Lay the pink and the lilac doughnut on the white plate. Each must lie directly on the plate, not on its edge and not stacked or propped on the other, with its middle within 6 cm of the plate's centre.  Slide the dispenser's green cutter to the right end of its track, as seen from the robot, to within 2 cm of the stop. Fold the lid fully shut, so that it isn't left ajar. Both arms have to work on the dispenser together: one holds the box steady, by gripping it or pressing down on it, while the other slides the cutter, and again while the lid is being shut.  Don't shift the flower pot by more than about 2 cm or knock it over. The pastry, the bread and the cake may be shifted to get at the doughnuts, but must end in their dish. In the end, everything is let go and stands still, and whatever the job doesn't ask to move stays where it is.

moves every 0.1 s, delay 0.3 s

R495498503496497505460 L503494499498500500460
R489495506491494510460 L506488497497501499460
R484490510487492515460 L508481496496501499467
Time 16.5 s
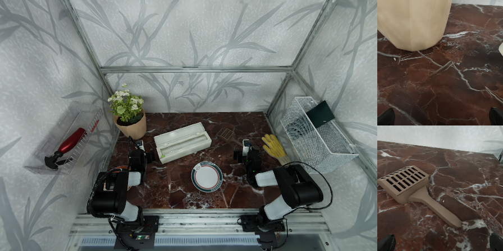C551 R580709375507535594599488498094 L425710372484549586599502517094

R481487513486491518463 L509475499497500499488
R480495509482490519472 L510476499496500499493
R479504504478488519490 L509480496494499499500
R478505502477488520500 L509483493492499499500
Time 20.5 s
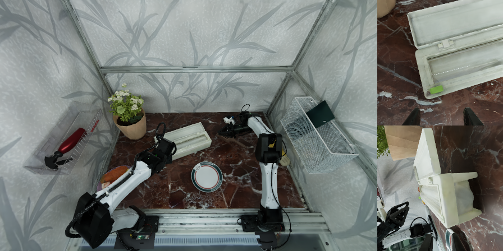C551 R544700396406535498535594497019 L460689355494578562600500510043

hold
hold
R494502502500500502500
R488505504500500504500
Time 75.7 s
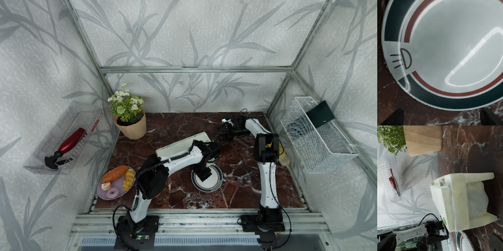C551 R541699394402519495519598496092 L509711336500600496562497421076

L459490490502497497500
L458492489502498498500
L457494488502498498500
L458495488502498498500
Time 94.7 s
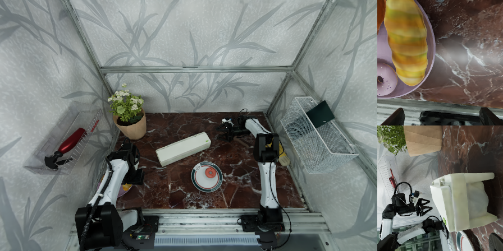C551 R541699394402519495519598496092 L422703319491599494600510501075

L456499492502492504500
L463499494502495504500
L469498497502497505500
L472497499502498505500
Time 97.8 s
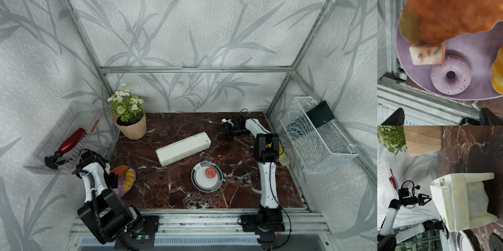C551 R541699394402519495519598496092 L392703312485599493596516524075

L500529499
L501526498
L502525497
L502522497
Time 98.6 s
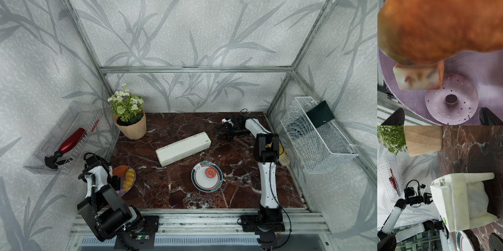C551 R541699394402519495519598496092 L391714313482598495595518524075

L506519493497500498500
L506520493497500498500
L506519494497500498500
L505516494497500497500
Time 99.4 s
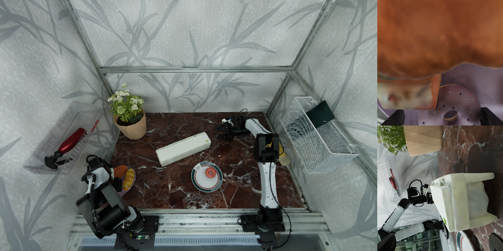C551 R541699394402519495519598496092 L391719313482598495595519524075

L507511493497500497500
L506509493497500497500
L504505496
L502502498
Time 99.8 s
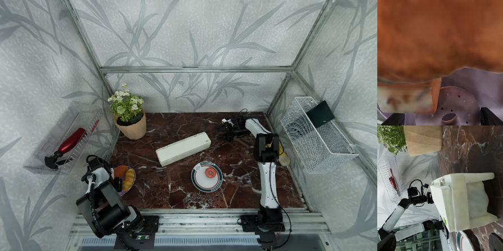C551 R541699394402519495519598496092 L391720313482598495595519524075

hold
hold
hold
hold
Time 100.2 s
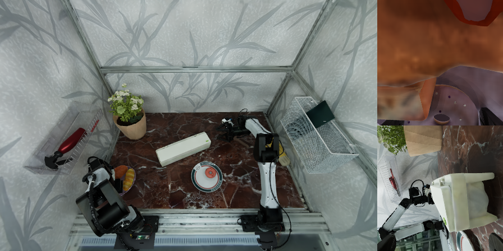C551 R541699394402519495519598496092 L392722312483598493596518524075

L501500500500500500495
L501500500500500500495
L500500500500500500492
L500500500500500500492
L500500500500500500492
L500500500500500500492
L500500500500500500492
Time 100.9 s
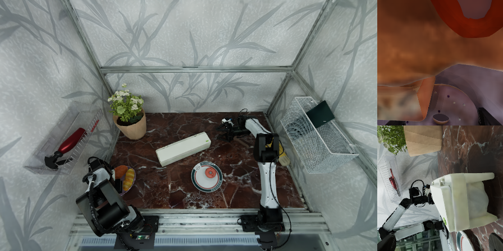C551 R541699394402519495519598496092 L392722312484598493596518523068

L500500500500500500492
L500500500500500500492
L500500500500500500492
L500500500500500500492
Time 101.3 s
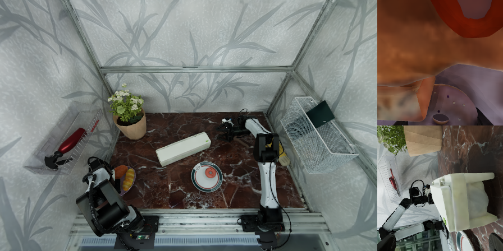C551 R541699394402519495519598496092 L392722312484598493596518523056

L500500500500500500495
L500500500500500500495
L500500500500500500506
hold
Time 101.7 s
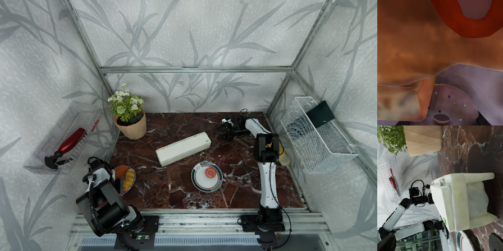C551 R541699394402519495519598496092 L392722312484598493596518523053

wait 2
L506490500
L512480500
L511459500
L507441501
L517439506502503500500
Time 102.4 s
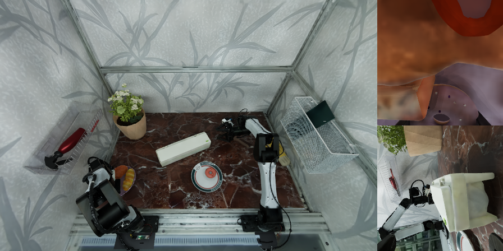C551 R541699394402519495519598496092 L392722312484598493596517523053

L535448506501508497500
L550470503499512494500
L552483502499512493500
L550491504500511494500
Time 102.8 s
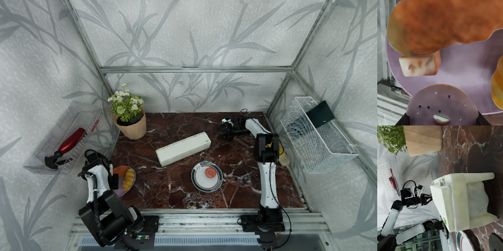C551 R541699394402519495519598496092 L395706314481598497596519521053

L534493503501506495500
L533495504502505495500
L536496505503506495500
L545495509503510495500
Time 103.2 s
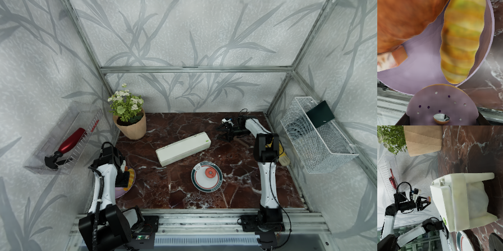C551 R541699394402519495519598496092 L410701317485599498599515503053

L533496505503506496500
L532497504502505496500
L535497505502506496500
L544496508503510495500
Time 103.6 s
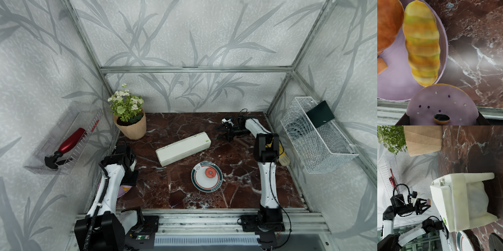C551 R541699394402519495519598496092 L422701320488599502599512491053

L532496506503506496500
L531497507503504495500
L536497510503506495500
L545497513504510495500
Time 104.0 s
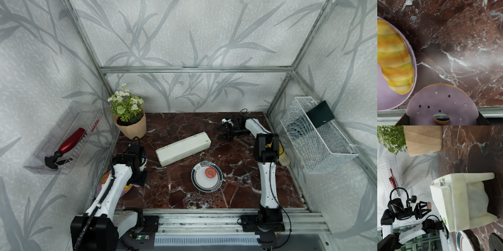C551 R541699394402519495519598496092 L431701321491600504598510481053

L534495513504506495500
L535494514506505494500
L538494515506506494500
L548496515506510494500
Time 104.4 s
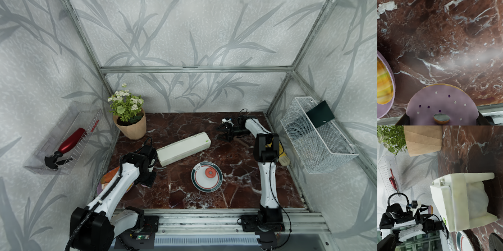C551 R541699394402519495519598496092 L444702322494600504595506469053

L537495514505506494500
L537495514506506494500
L541495514506507493500
L550497515506510493500
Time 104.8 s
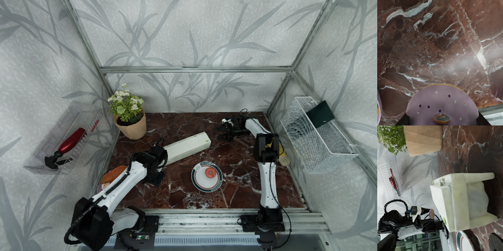C551 R541699394402519495519598496092 L454703324498600506591505459053

L539496513505507494500
L539497513505507493500
L543497512505508493500
L551499512505510492500
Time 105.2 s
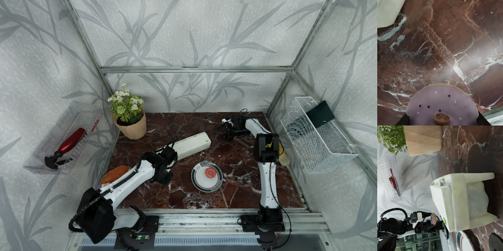C551 R541699394402519495519598496092 L465704326501600508586503450053

L541497511505507493500
L541497511505507492500
L545498511505508492500
L554501510505511492500
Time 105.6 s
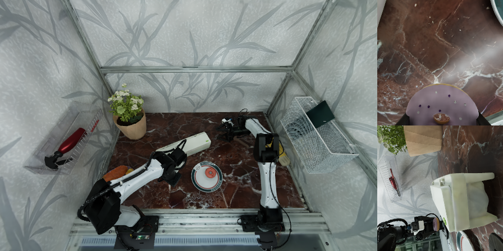C551 R541699394402519495519598496092 L476706327504600509581502441053

L543499509504508493500
L543498509504508493500
L546497510505510492500
L550500508504511492500
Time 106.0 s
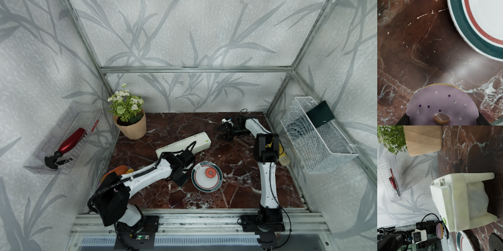C551 R541699394402519495519598496092 L486709328508599510575501434053

L543499507504510493500
L538497507504508493500
L535495507504508493500
L534496507503508494500
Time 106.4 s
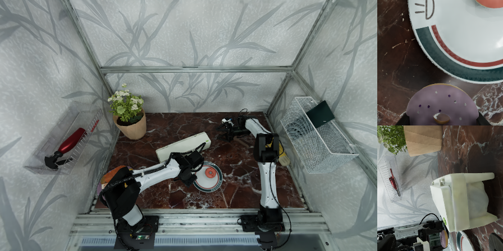C551 R541699394402519495519598496092 L497711329511599511569500428053

L531496506503507494500
L528496505502506494500
L525495504502505494500
L524494504502505495500
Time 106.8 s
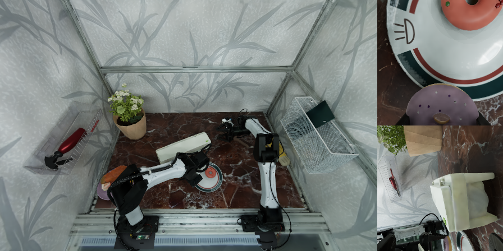C551 R541699394402519495519598496092 L504713331514598511564500423053

L524494504502505495500
L524495503502505495500
L522495503502504495500
L519495502502504495500
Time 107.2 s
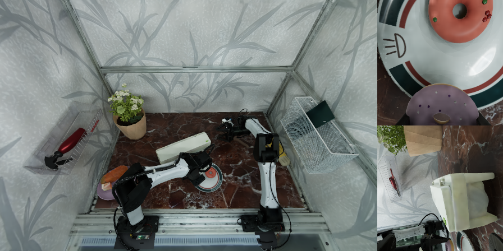C551 R541699394402519495519598496092 L508714331516598511561499421053

L517493503502503495500
L515493503502502496500
L514493503501502496500
L514493502501502496500
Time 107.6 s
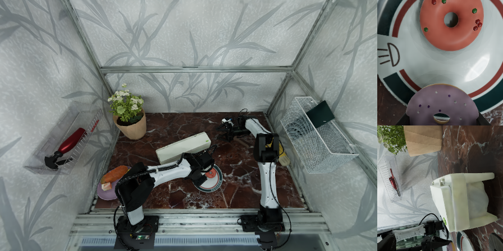C551 R541699394402519495519598496092 L510714331517598511559499419053

L513493502501502496500
L511495501501502497500
L508497501
L504499501
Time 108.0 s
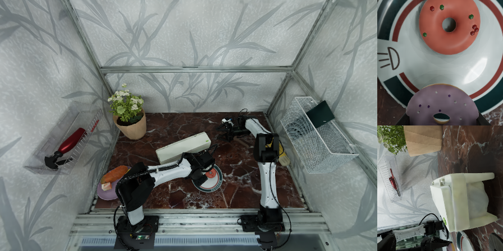C551 R541699394402519495519598496092 L511714332518598512559499419053

hold
hold
hold
L505506500
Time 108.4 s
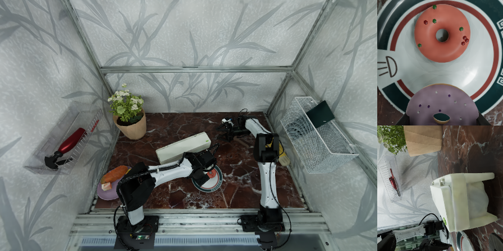C551 R541699394402519495519598496092 L514713332520597512557498418053

L510512500
L510512500
L507513501
L503510502
L502510502
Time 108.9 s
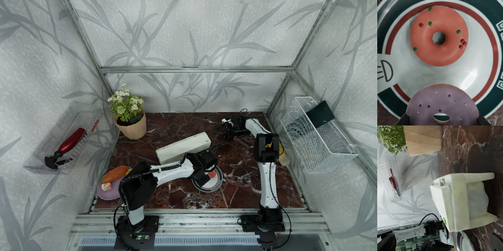C551 R541699394402519495519598496092 L515715332520597512556498417053

L499510500
L496513499
L494515497
L493518496499498502500
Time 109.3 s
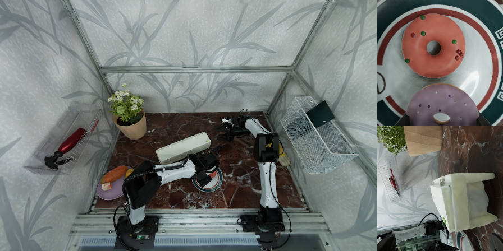C551 R541699394402519495519598496092 L518717333522597512556498417053

L492518496499498502500
L493516497499498502500
L494512497
L494509497
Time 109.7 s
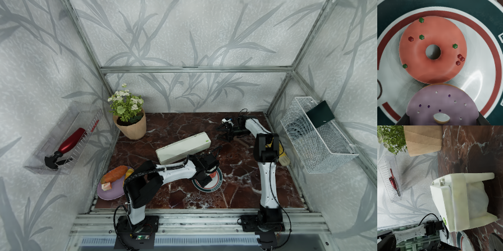C551 R541699394402519495519598496092 L518719333523597513556498417053

L493509497499498502500
L492509496499498502500
L492509496498498502500
L493507496498498502500
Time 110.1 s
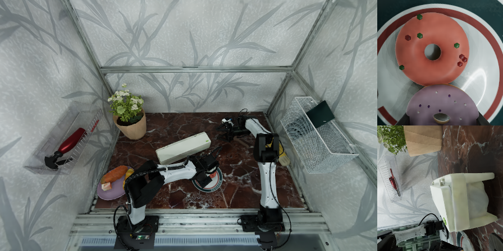C551 R541699394402519495519598496092 L518720333523596513556498417053

L496503498
L498501499
L498501499
L498501500
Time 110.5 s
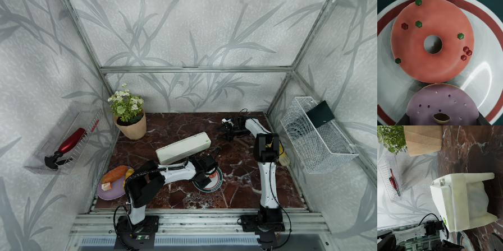C551 R541699394402519495519598496092 L517722332522597512557498418053

hold
L499500500500500501523
L499500500500500501523
L499500500500500501514
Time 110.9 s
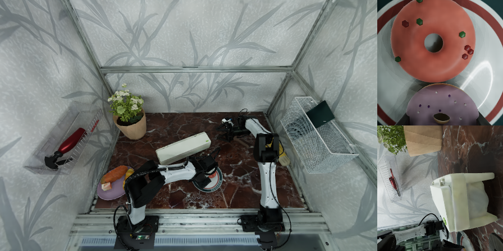C551 R541699394402519495519598496092 L517722332522597512558497418053

hold
hold
hold
L500487500
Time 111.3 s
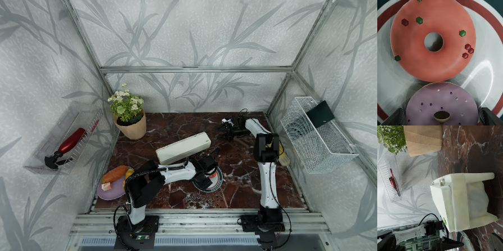C551 R541699394402519495519598496092 L517722332521597512558497418075

L500474501
L498456499
L496440498
L495428497502500497500
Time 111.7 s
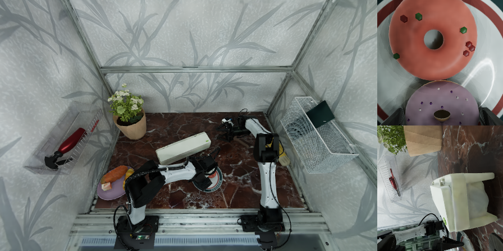C551 R541699394402519495519598496092 L516723332521597512558497418075

L493425495502500497500
L493448495
L492471494
L492488494
